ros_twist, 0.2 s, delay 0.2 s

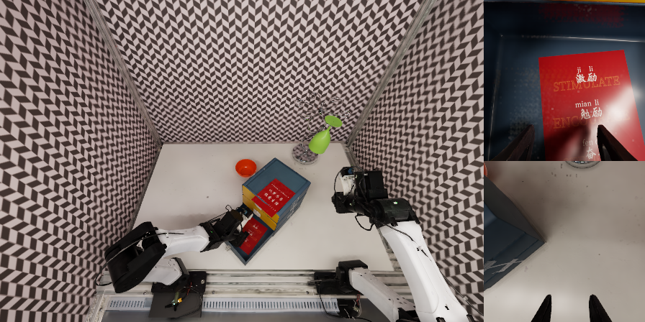R 234 -284 232, 56 6 -83, 9 -100 -1, 30. L 193 69 31, 38 -45 -81, -71 -70 5, 55. Camera -113 55 889, 63 2 -78, 1 -100 -2

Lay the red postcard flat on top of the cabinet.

right_twist: {linear: {x: 0.000, y: 0.000, z: 0.000}, angular: {x: 0.00, y: 0.00, z: 0.00}}
right_gripper: {position: 0.030}
left_twist: {linear: {x: 0.000, y: 0.002, z: -0.010}, angular: {x: 0.00, y: 0.00, z: 0.00}}
left_gripper: {position: 0.057}
